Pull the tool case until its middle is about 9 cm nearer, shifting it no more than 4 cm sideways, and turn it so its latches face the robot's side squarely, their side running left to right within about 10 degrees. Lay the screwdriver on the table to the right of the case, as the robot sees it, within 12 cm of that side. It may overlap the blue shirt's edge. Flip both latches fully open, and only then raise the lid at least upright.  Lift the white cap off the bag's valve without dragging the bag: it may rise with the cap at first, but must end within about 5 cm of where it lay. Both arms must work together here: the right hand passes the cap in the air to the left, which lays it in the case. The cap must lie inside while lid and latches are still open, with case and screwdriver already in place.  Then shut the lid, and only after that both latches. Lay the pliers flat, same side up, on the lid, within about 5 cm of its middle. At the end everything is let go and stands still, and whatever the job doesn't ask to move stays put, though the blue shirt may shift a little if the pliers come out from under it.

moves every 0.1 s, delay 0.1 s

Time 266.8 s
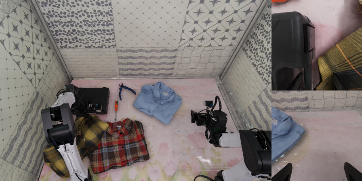C550 R594702375491543590599508506094 L429713382530593519499521402059

L524468520499493521528
L522480516498492518514
L513487513498491515507
L507493511497491512500
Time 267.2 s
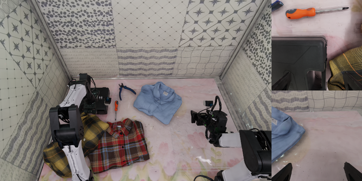C550 R594702375491543590599508506094 L440702388512597520494521402093

L504498510498492508500
L504499509499493504500
L506497509501495502500
L506496511502496501500
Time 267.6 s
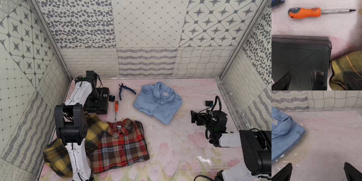C550 R594702375491543590599508506094 L441702390504598518498518402093

L507495512503497500500
L507496512503497500500
L508496511503498500500
L506497510502498500500
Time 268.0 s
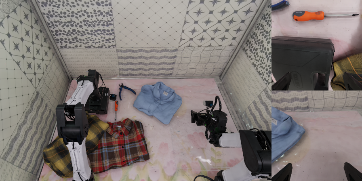C550 R594702375491543590599508506094 L443701391503598519499519402093

L504497509502498500500
L502497508502498500500
L501498507502498500500
L501497507
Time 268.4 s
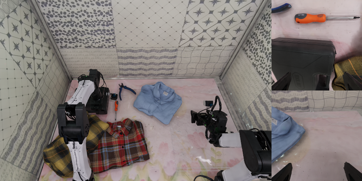C550 R594702375491543590599508506094 L444701392503598519499519402093

L501497507
L501498506
L501499504
L501500502
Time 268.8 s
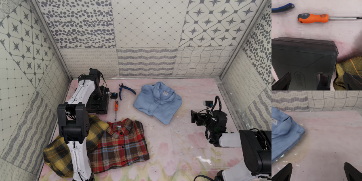C550 R594702375491543590599508506094 L445700393503598520500520402093

L500500502
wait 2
L500503504
L500506506502500500500
L500512506501501500500
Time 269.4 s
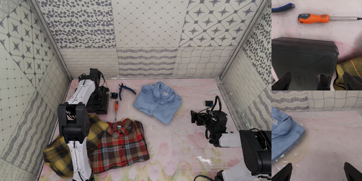C550 R594702375491543590599508506094 L445701394503598520500520402093

L500514503
L500516500498501500500
L500517497497501500500
L500514497497501500500
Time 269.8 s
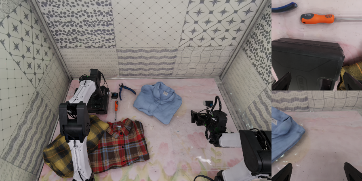C550 R594702375491543590599508506094 L445703396503598522501522402093

L499512495497501500500
L499512494497501500500
L499514492496501500500
L499514491495501500500
